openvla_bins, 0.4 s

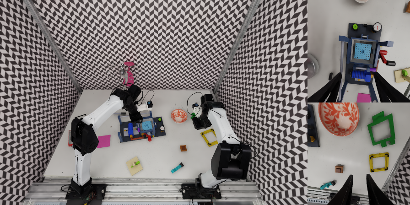R 267 143 836, -1 49 87, 97 -21 13, 32. L -92 89 882, 29 52 81, 29 76 -59, 73. Camera 880, -1 -63 -77

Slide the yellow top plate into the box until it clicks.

172 132 146 115 129 121 93 90 126 117 124 105 101 201
